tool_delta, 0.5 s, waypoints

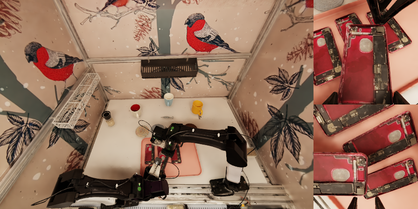R 38 760 301, -7 100 3, 40 0 91, 21. L -28 784 205, 27 70 66, 92 2 -40, 66. Camera 863, -3 74 67, 100 4 0

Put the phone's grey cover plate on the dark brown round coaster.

R504494506500500500499 L500500500500500500459
